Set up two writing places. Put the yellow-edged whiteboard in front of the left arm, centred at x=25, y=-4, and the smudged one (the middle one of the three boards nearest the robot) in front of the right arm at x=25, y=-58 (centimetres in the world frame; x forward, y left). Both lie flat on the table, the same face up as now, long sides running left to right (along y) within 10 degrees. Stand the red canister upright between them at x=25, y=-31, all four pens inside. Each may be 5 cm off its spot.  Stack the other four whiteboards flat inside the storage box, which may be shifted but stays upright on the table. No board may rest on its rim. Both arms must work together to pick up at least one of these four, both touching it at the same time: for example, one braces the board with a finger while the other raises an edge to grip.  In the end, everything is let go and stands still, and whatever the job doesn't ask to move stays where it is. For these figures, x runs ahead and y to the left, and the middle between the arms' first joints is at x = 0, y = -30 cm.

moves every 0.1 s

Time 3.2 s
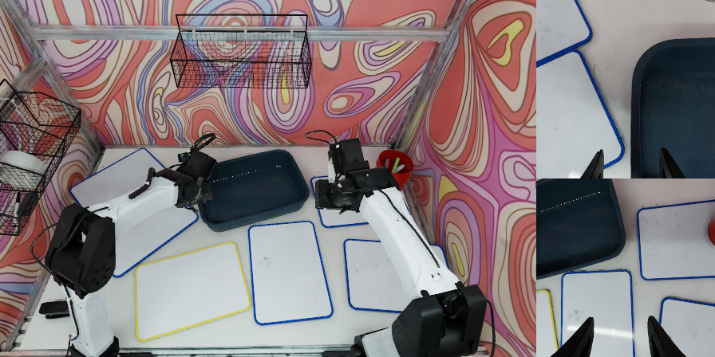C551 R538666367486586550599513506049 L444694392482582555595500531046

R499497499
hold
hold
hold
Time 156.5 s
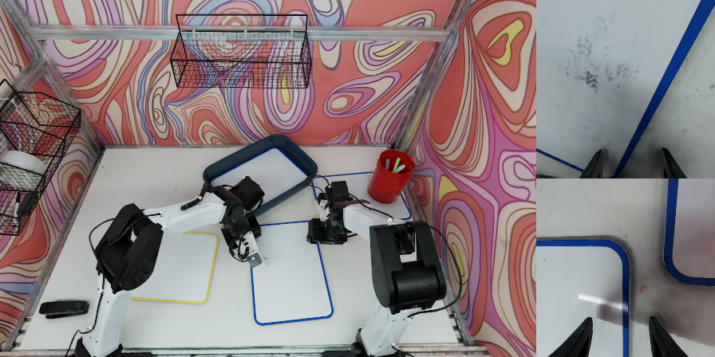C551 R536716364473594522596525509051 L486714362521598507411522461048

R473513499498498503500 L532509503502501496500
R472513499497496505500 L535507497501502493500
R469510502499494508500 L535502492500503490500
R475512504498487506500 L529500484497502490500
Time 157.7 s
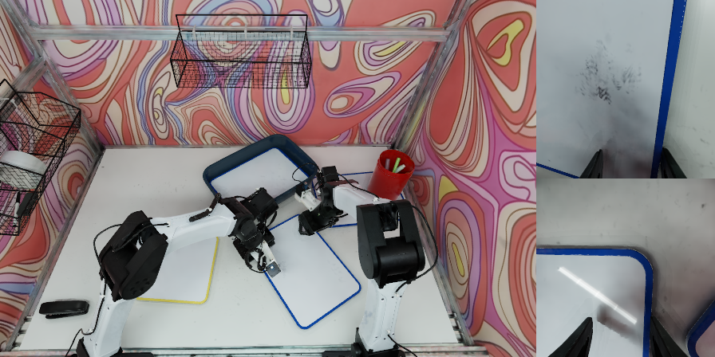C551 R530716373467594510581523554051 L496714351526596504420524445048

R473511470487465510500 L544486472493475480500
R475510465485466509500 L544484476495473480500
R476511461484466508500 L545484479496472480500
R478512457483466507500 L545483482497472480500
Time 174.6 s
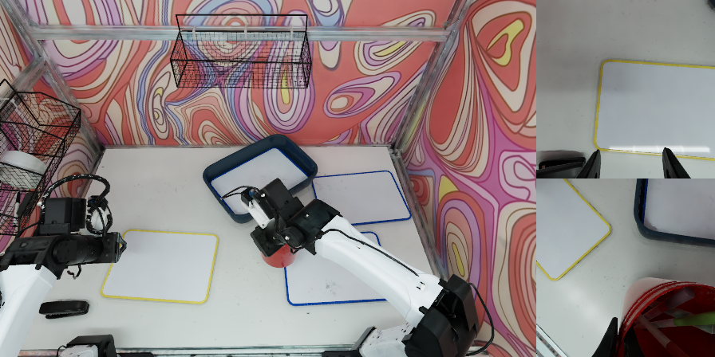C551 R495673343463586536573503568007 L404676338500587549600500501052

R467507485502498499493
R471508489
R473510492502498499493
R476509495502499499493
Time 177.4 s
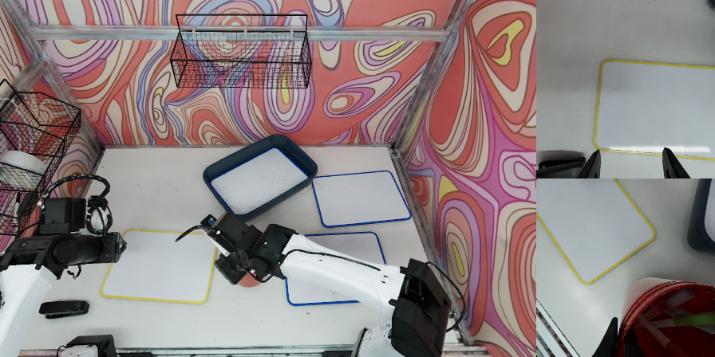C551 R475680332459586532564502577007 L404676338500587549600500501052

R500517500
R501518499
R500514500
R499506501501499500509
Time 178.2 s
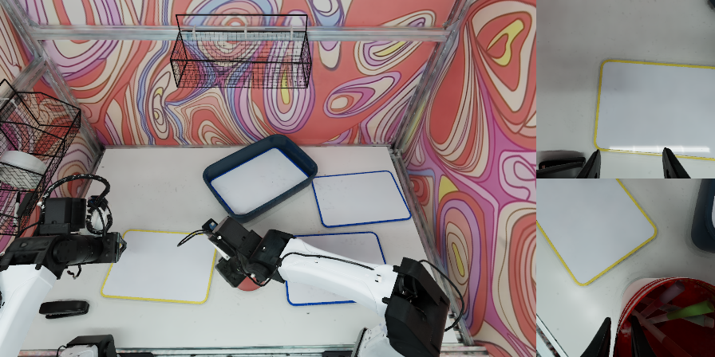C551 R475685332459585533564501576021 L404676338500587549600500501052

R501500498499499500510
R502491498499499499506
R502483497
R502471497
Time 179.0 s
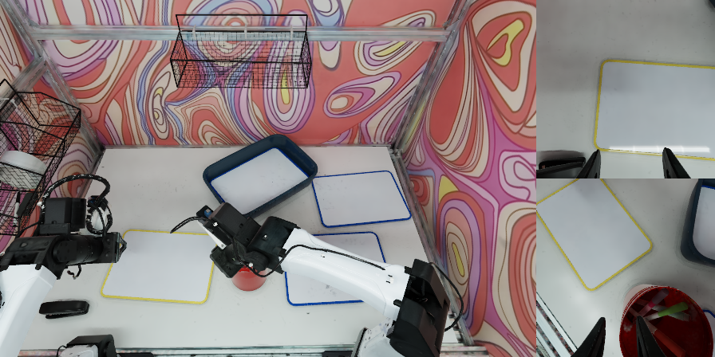C551 R473673333457584534564502576029 L404676338500587549600500501052

R509501494497499496500
R506499495498499497500
R504498496
R503498496
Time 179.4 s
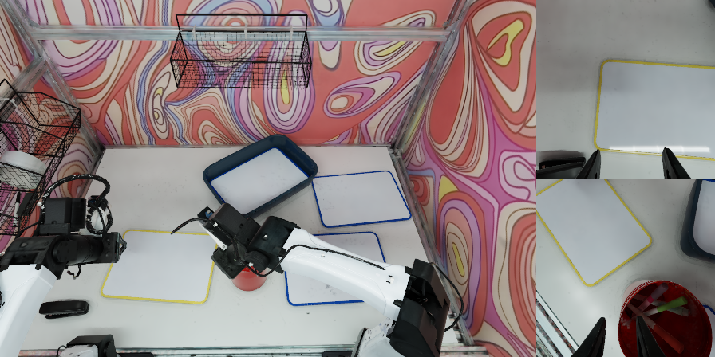C551 R475674332459585533565501576029 L404676338500587549600500501052

R503498496
R503499497
R502499497
R501499498
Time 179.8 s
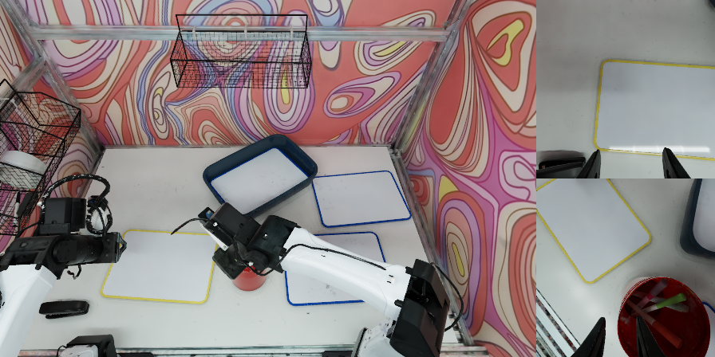C551 R475674332461586533565501576029 L404676338500587549600500501052

R500499498
R499498499
R499498499
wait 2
R505489502501497499500
R511480505501495497500
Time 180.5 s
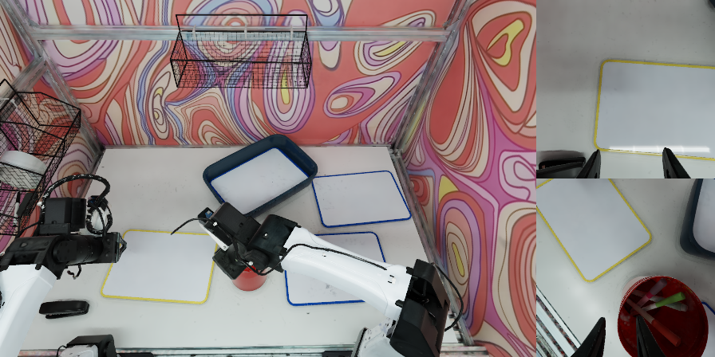C551 R476672332460586532563500578029 L404676338500587549600500501052

R523478512502493494500
R536483517502492491500
R546491518502491488500
R535497510501492490500
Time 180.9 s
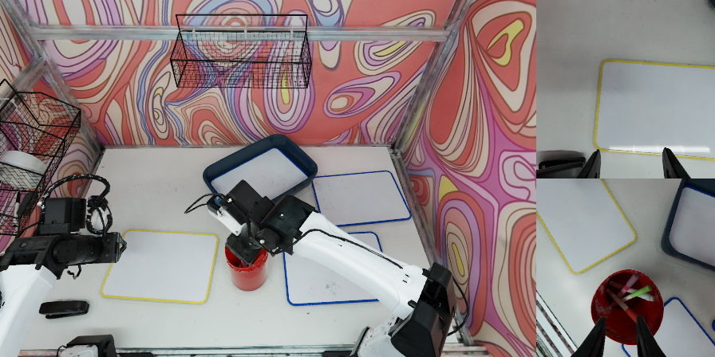C551 R485665338464587533558494581029 L404676338500587549600500501052

R533501508501491491500
R535505510501490492500
R542508515501490492500
R536510512500492493500
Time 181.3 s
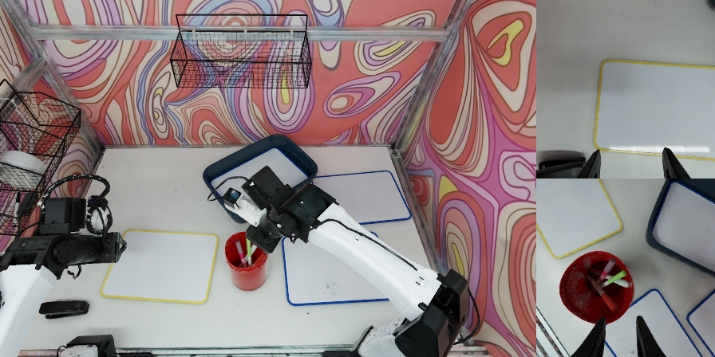C551 R495664343467589533552488585029 L404676338500587549600500501052

R534515510500491492500
R534519510499490491500
R540522512499490491500
R534518510499492493500
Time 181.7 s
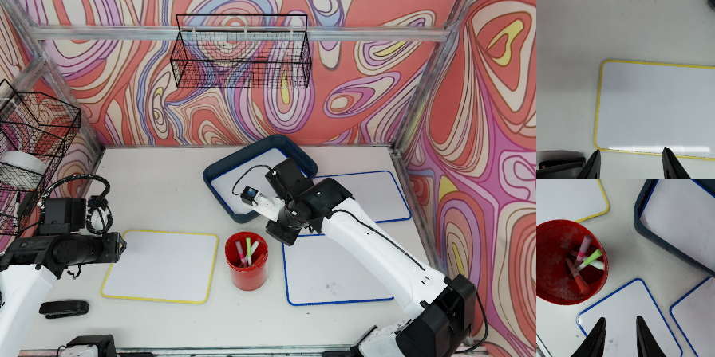C551 R506668348472591532545483588029 L404676338500587549600500501052

R532518508500491493500
R533518509500490494500
R538521513500491493500
R531518511500492495500
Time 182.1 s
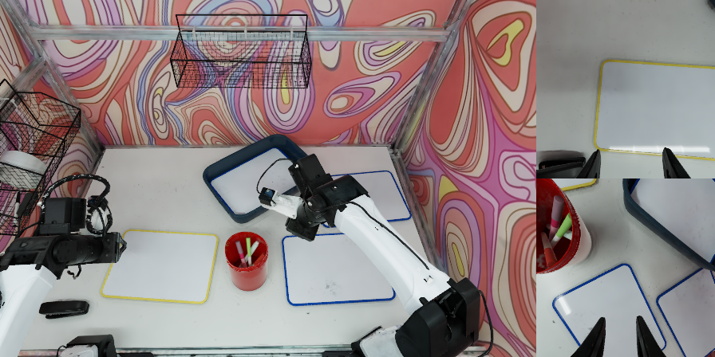C551 R518671352476592531538479590029 L404676338500587549600500501052

R528519511500491495500
R529521512500490495500
R535525515500491494500
R528523512499492495500
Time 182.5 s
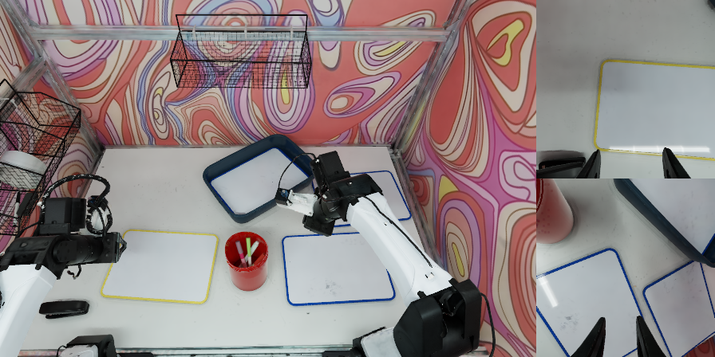C551 R527674356479592532532475592029 L404676338500587549600500501052

R527526512499491495500
R528528513499491495500
R534532514498491494500
R527528511498492495500
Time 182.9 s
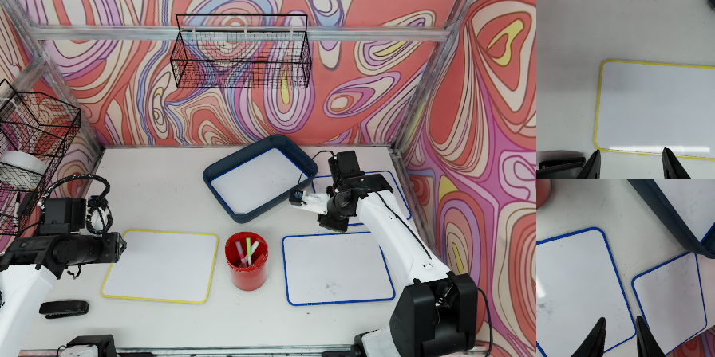C551 R538680362483593533524472593029 L404676338500587549600500501052

R526529511498491495500
R528530511499491495500
R534534513499492495500
R527530510498493496500
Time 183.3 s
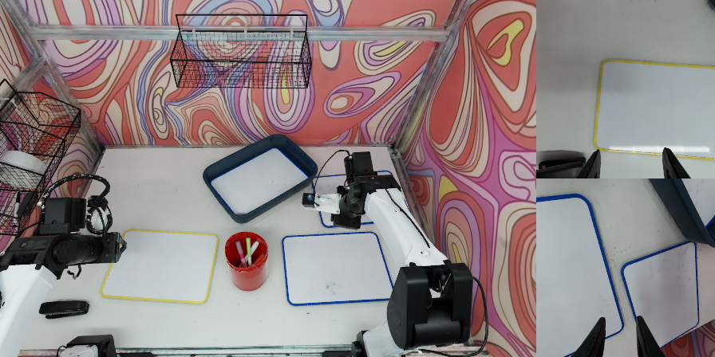C551 R548685366487593533516469594029 L404676338500587549600500501052

R526530510498492496500
R526531511499491495500
R532536512499491495500
R526533508498493496500
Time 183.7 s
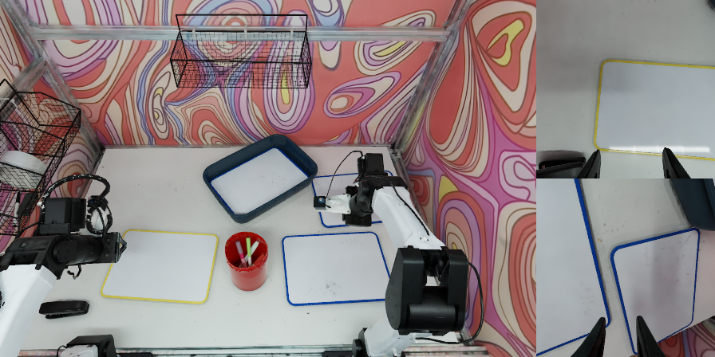C551 R557692371490593534508467594029 L404676338500587549600500501052

R525534508498492496500
R524534508499492496500
R525537507498493495500
R523536505498493496500
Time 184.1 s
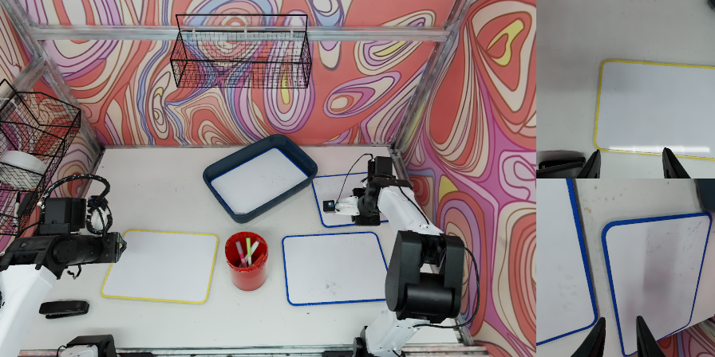C551 R564697375493593535501465594029 L404676338500587549600500501052

R515529502498494497500
R512526499498495498500
R510526497497496498500
R509527496496497498500
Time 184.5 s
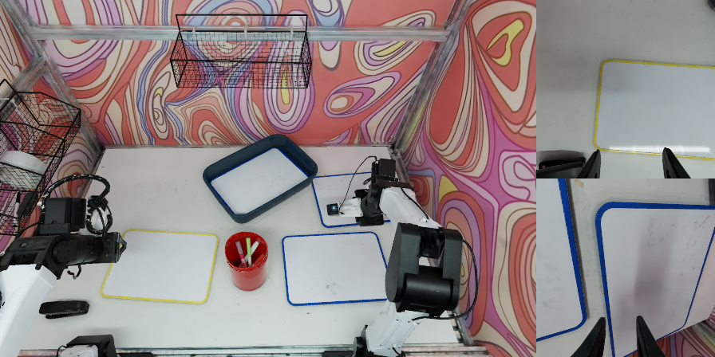C551 R568702378494593537493463592029 L404676338500587549600500501052

R508527494496498499500
R508526493496499499500
R508525493496499499500
R508525493495500499500
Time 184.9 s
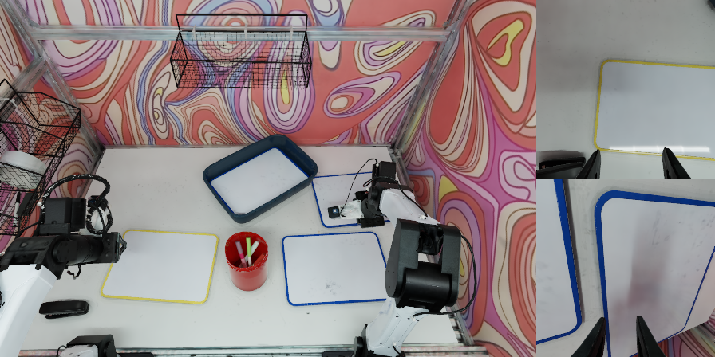C551 R570705379495592538489462592029 L404676338500587549600500501052

R509525493495500499500
R507523491495500499500
R506521489495501500500
R505519489494501500500
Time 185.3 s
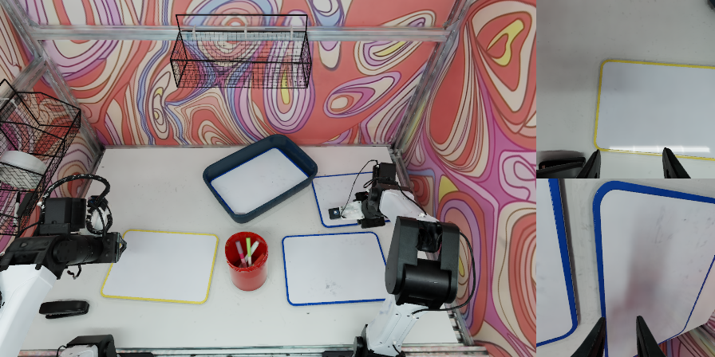C551 R571706380496592538487461591029 L404676338500587549600500501052

R505518489494502500500
R505518489494502501500
R505517489494502501500
R503516489495502501500
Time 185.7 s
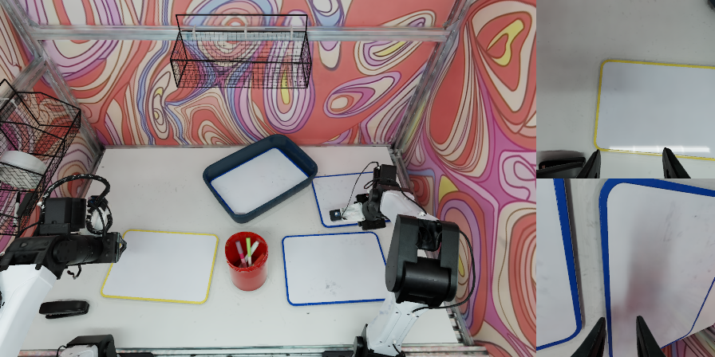C551 R572709379496593536488464593029 L404676338500587549600500501052

R501510492496501500500
R500504496
hold
hold
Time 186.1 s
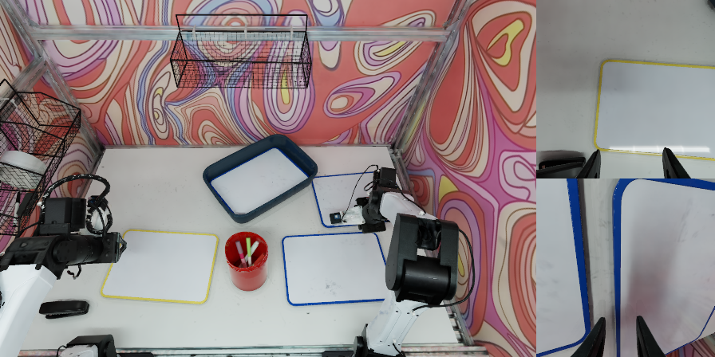C551 R572711377496594534489466593029 L404676338500587549600500501052

hold
R500505500
R501511500
R501519498499500501500
R501524496498500501500
R500524494497500501500
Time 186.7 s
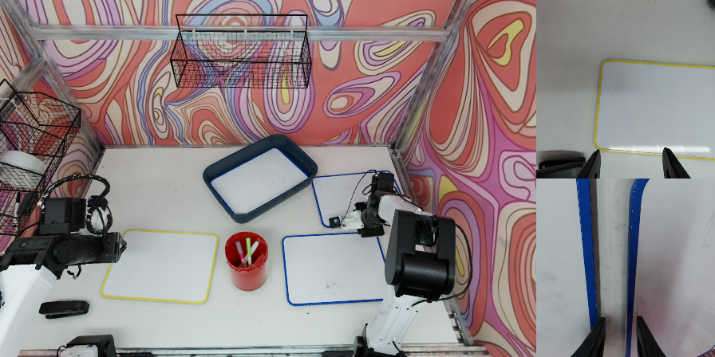C551 R572717376496595531489469594029 L404676338500587549600500501052

R499522494497500501500
R499520494497500501500
R499522492496500501500
R499515498497500501500
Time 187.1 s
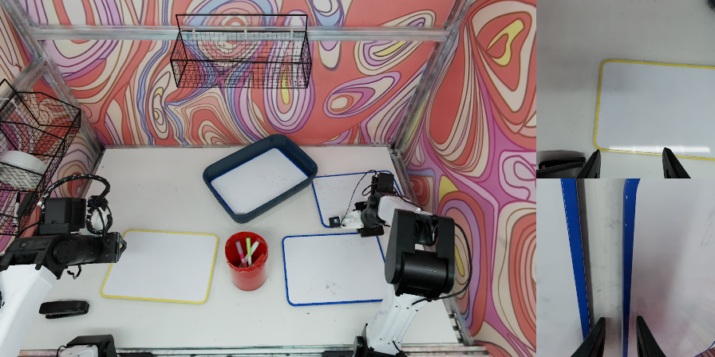C551 R572717377496594533489467594029 L404676338500587549600500501052

R499510504499500501500
R498508509500499501500
R498505512501499500500
R497503514501499500500
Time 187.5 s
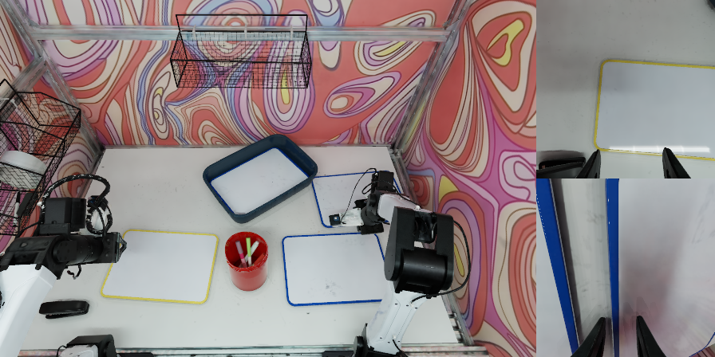C551 R573717380496594535489465593029 L404676338500587549600500501052

R497502516501500501500
R496503519
R495503520501502501500
R493502523
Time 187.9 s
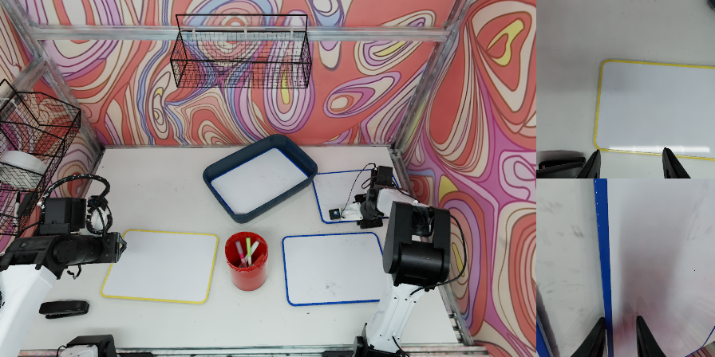C551 R573717385496593536490464593029 L404676338500587549600500501052

R493504525500504501500
R492501531500505500500
R492499534499506500500
R492497536499508501500
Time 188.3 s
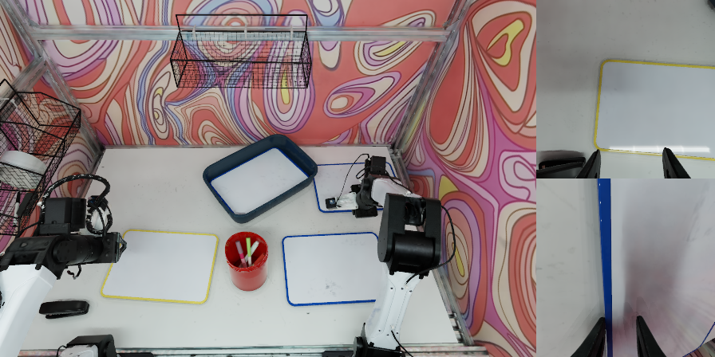C551 R572716395498593536493464593029 L404676338500587549600500501052

R492499537499509501500
R493501538499510501500
R493502539499510501500
R493503539499511501500
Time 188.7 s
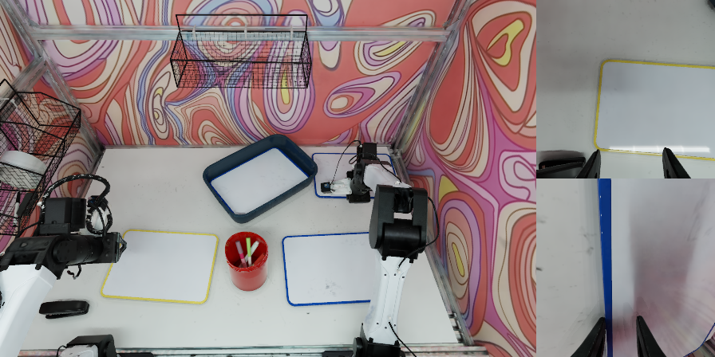C551 R571717409501593536500464593029 L404676338500587549600500501052

R493505538499512501500
R495506536499511501500
R496503533499510501500
R497505519498507501500
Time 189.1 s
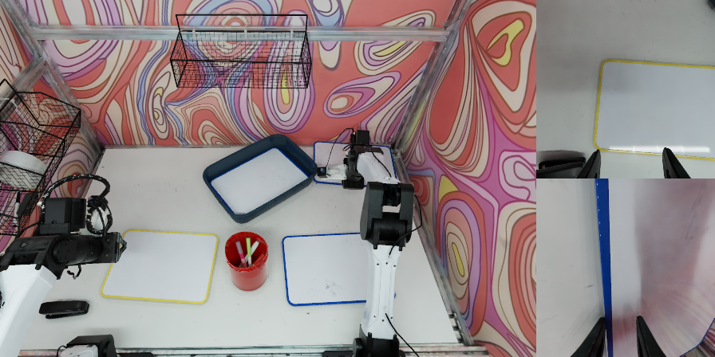C551 R571717421504593538508462592029 L404676338500587549600500501052

R504506513498500501500
R508507516501494501500
R511506519503491501500
R509503522506491501500
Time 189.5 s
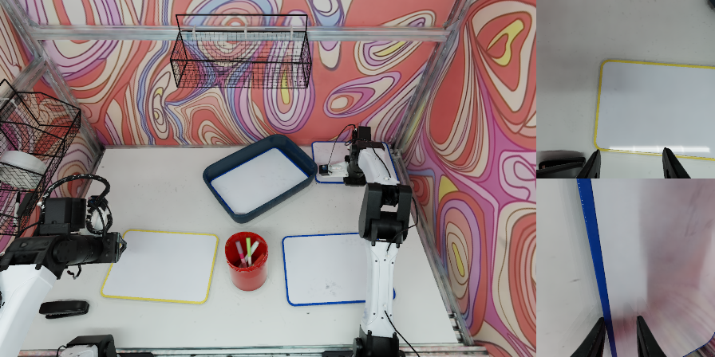C551 R573717423503594534506466594029 L404676338500587549600500501052

R506502522507492501500
R505499522508494500500
R506497525510495499500
R507496526511496499500
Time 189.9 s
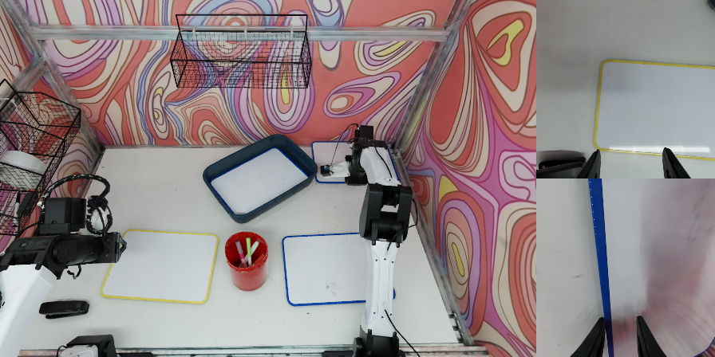C551 R573717423500595532501468595029 L404676338500587549600500501052

R507494529512498499500
R507491532514498499500
R507491532514499499500
R507491531515499499500
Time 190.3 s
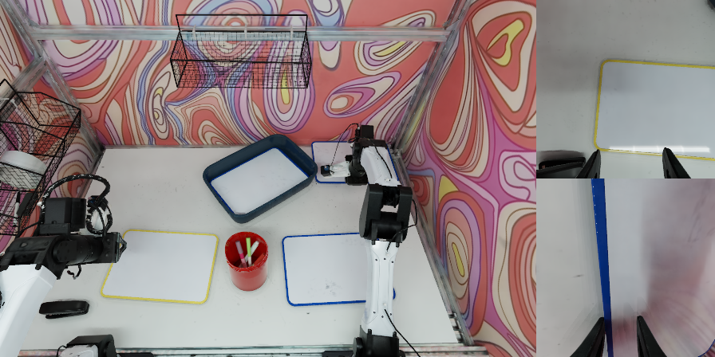C551 R573717423499595532500468595029 L404676338500587549600500501052

R507490531515499499500
R507490531515499499500
R500500500500500500500
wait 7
R500499505503497500500
R499498508505495499500
R498494516510492499500
R497490524514491499500
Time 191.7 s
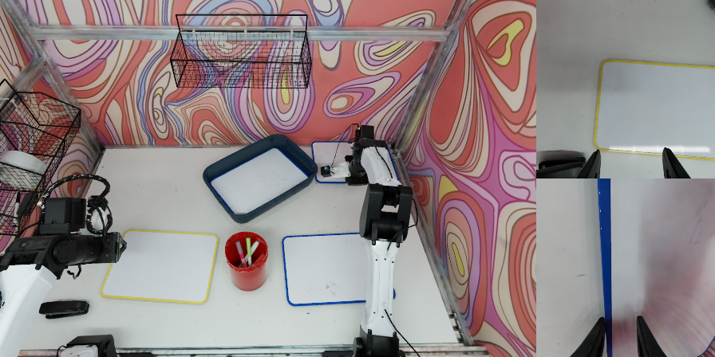C551 R573717423499595532497468595029 L404676338500587549600500501052

R497484530518492499500
R496478536522493500500
R496473536527494500500
R496468536532495501500
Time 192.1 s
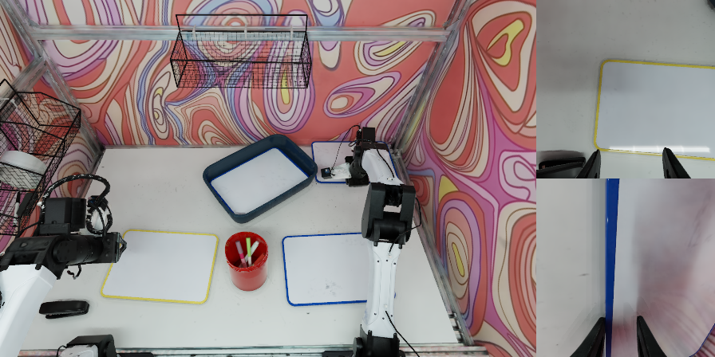C551 R573717423498593538493462592029 L404676338500587549600500501052

R497463535537495501500
R497459534540496501500
R497455532542496501500
R497451531542496501500
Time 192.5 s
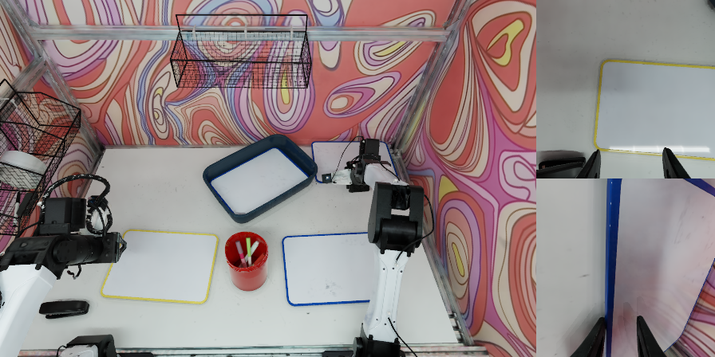C551 R573716423496582556493443582029 L404676338500587549600500501052

R497448529543496501500
R497445527543496501500
R497445525543497502500
R497444522543498502500
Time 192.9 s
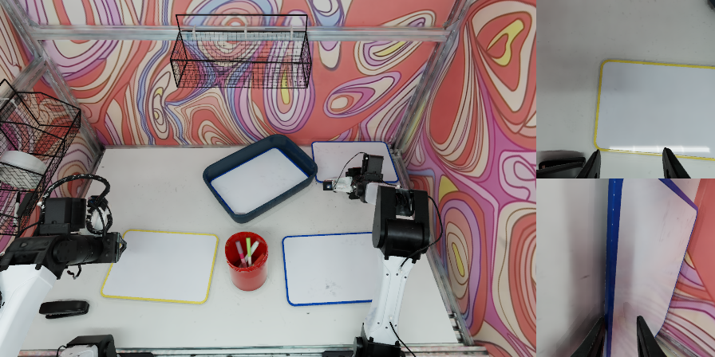C551 R572715423494566575493425566029 L404676338500587549600500501052

R497445520541498503500
R497446517539498503500
R497445520533499503500
R497446522529499503500
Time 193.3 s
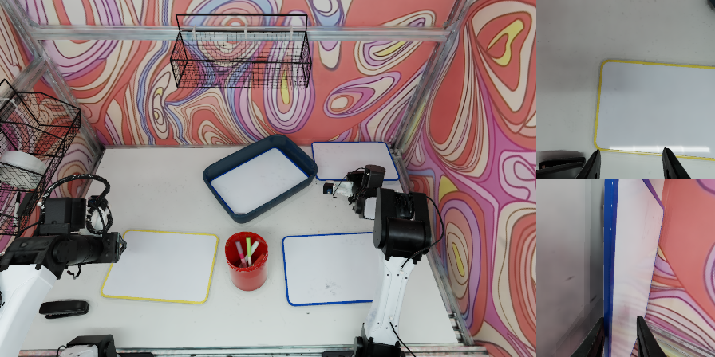C551 R573710424494547588494412547029 L404676338500587549600500501052

R498451523524499503500
R498461519520499503500
R498472514515498503490
R498477511512498502490
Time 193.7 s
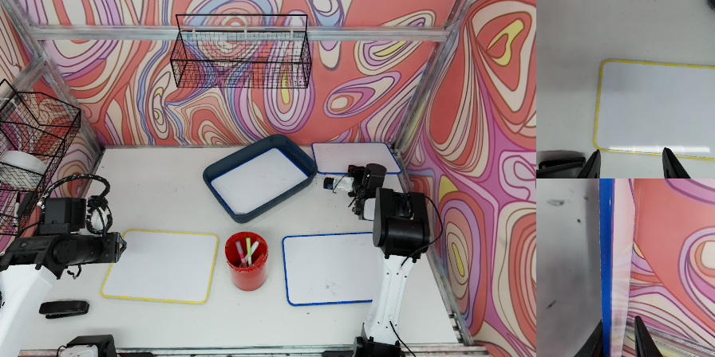C551 R573706428494537593496407537023 L404676338500587549600500501052

R498480509510499502483
R499482507509499501488
R499484506508499501485
R499487505507499501492
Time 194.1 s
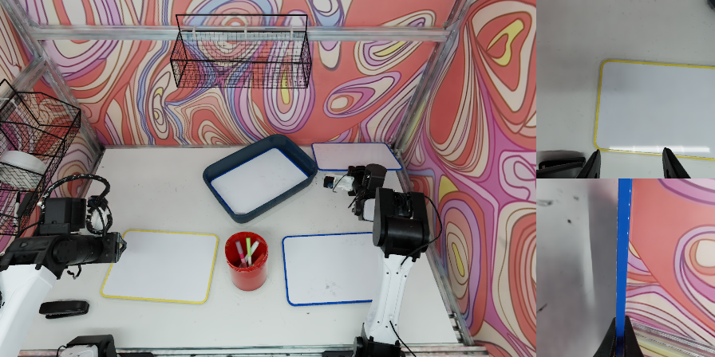C551 R573704428493534594498406534006 L404676338500587549600500501052

R499489505506499500494
R499490504505498499495
R499490504505498498495
R499490504505498498495
R499491504505498498495
R499491504505498498495
R499491504505498498495
R499491504505498498495
R498479502506497498495
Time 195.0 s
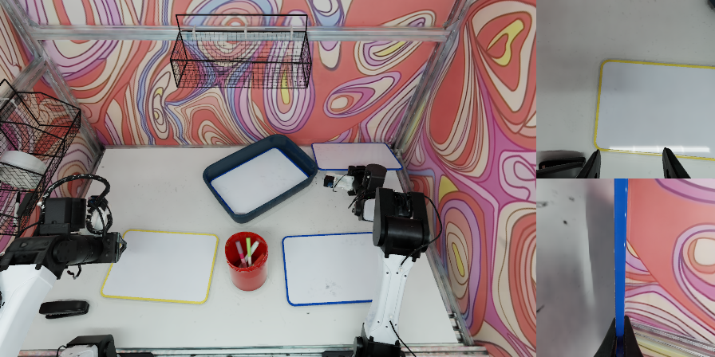C551 R573704428493533594499406533006 L404676338500587549600500501052

R497466500507497498495
R491444495509494497495
R486422490511492497495
R486425492511493497495
R477417489513492498495
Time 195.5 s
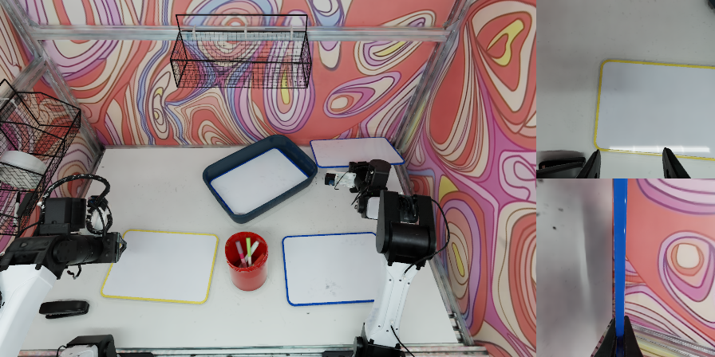C551 R571694426490532594496405531006 L404676338500587549600500501052

R465417483513490499495
R470436484509492499495
R464444484509491500495
R462452484508491500495
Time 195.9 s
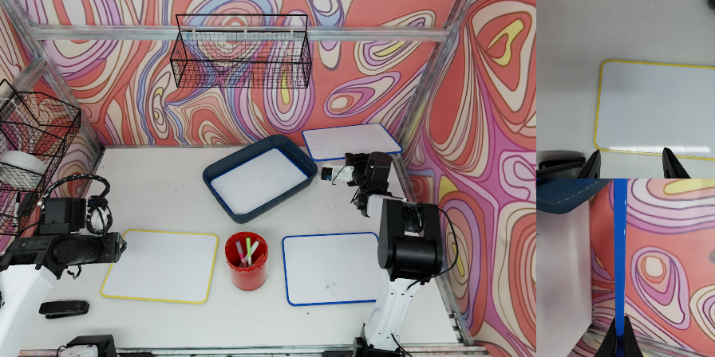C551 R564681422484527595493404527006 L404676338500587549600500501052

R459456479506491500495
R465457482507492500495
R464454483509492500495
R463455481510492501495
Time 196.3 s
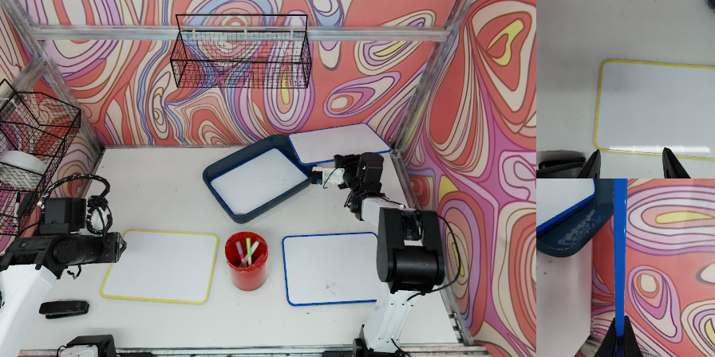C551 R553678416476529593491404527006 L404676338500587549600500501052

R458458478509491501495
R464460482509493501495
R463461483509493501495
R463464482508493502495
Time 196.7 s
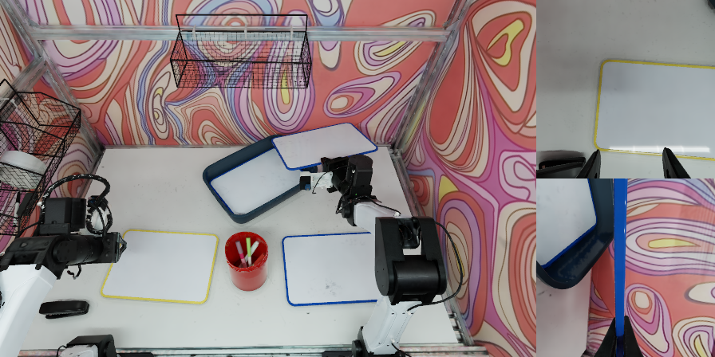C551 R541675411468528590489404526006 L404676338500587549600500501052

R459467478508492502495
R466467482508494502495
R467470482507495502495
R466472483507495503495
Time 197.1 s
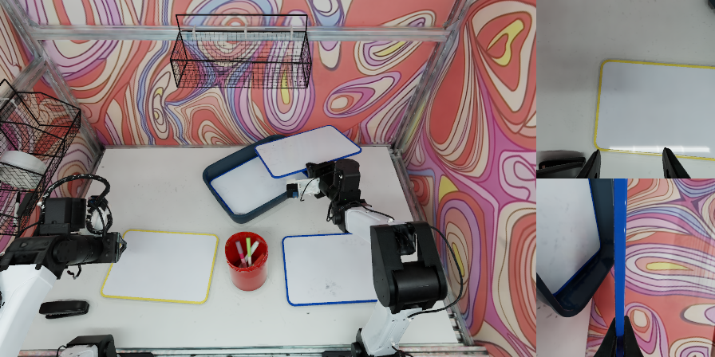C551 R529675405461529587487404526006 L404676338500587549600500501052

R461475479506494503495
R468474483506495503495
R469475484507495504495
R470476484507496504495
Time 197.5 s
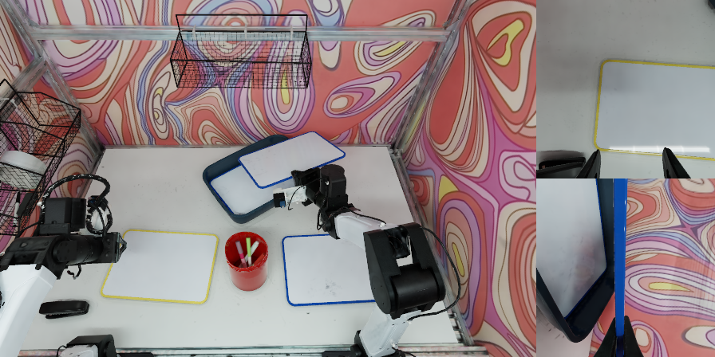C551 R518678400454532583484405528006 L404676338500587549600500501052

R467478483507495505495
R467476484507495505495
R474473489509495506495
R481472494510497506495
